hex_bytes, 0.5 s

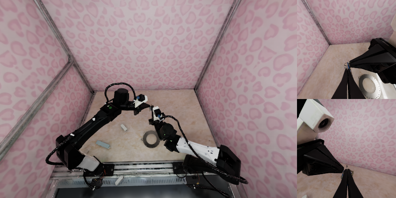R 17 563 388, -32 -18 93, 95 -6 32, 2. L -12 564 404, 92 33 21, 15 18 -97, 1. Camera 888, -1 77 63, 100 1 0

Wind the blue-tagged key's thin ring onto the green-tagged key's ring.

7FC814805802800801FFF80C8127FE80680380BFFF
